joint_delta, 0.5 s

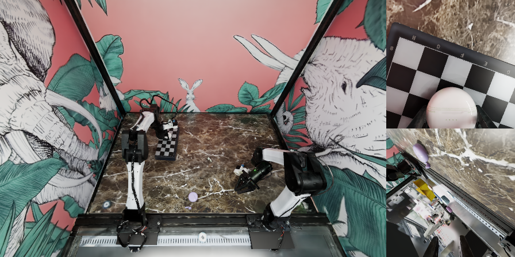R joints 2 99 46 -80 -50 -16, 129 -167 98, -47 75 -47, -28 -63 -72, 21. L joints -2 139 121 -65 21 70, 495 224 53, 8 -36 -93, -96 -27 2, 49. Camera -121 62 880, 63 -1 -77, -1 -100 1

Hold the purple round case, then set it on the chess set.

R500500500500500500499 L500500500500500500526
